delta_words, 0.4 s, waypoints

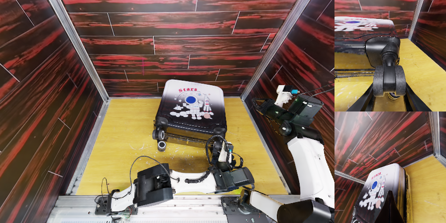R 408 448 427, -25 28 93, 77 63 2, 0. L 262 637 267, 20 30 93, 98 -1 -21, 51. Camera 797, -1 78 63, 100 1 0

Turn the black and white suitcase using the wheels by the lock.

R right 0 L left 145 down 10 near 51 tipnear 5 cw 15 tipleft 3 close 39
